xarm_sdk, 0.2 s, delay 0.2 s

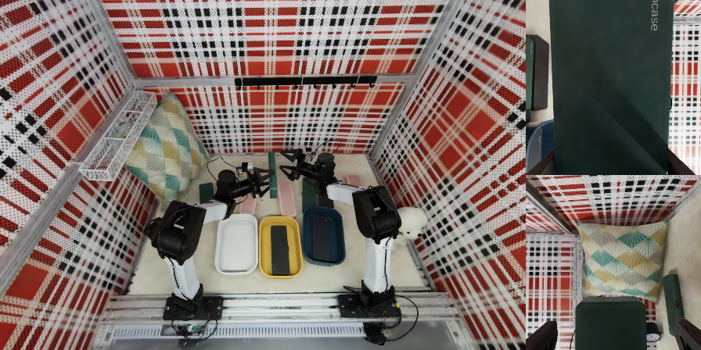R 513 -31 218, 50 86 -2, 0 -2 -100, 85. L 410 24 221, 36 -93 0, 0 0 100, 68. Camera -118 54 888, 64 0 -77, -1 -100 -1
right.set_servo_cartesian([513.0, -30.8, 217.5, -90.9, -0.4, -30.2])
right.set_gripper_position(828)
left.set_servo_cartesian([410.1, 24.2, 221.1, 90.2, -0.2, 21.4])
left.set_gripper_position(661)

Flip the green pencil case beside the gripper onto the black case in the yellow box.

right.set_servo_cartesian([532.0, -107.4, 197.8, -115.1, -9.2, -27.5])
right.set_gripper_position(785)
left.set_servo_cartesian([352.7, 45.7, 198.8, 114.6, -9.1, 18.7])
left.set_gripper_position(503)
